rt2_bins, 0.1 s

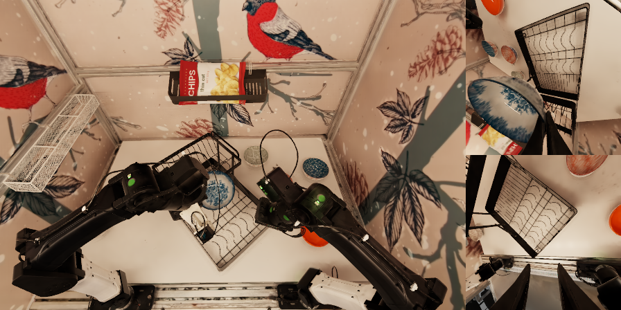R 169 -153 262, 30 29 -91, -16 -92 -35, 40. L 199 35 315, 41 -25 -88, -40 81 -42, 4. Camera -107 -75 882, 64 1 -77, 0 -100 -2

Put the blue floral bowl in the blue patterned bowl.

0 128 128 128 128 128 128 147 127 125 117 134 130 124 255
